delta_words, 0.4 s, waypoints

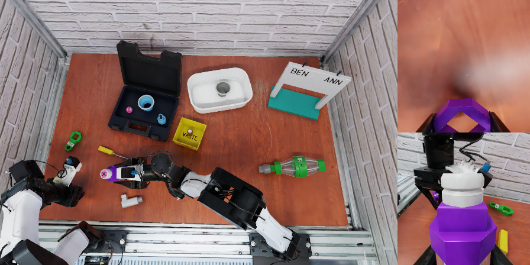R -263 814 149, -99 12 -2, -4 -18 98, 46. L -428 873 97, 6 99 14, 96 -2 -28, 54. Camera 911, 1 94 34, 100 -1 0

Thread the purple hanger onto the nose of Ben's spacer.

R close 45 L right 46 up 101 away 12 tipaway 6 cw 11 tipright 6 close 40
